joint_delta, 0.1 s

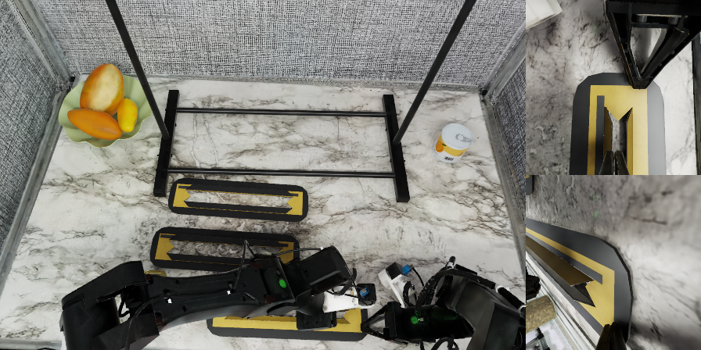R joints -26 80 20 -52 -43 -32, 118 -239 14, 6 72 -69, -2 -69 -72, 0. L joints -69 117 79 -21 12 18, 146 -165 47, 0 -54 -84, -100 1 0, 0. Camera -42 -30 893, 50 0 -87, 1 -100 0

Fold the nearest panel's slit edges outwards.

R506501497533538498500 L496503482573520488500
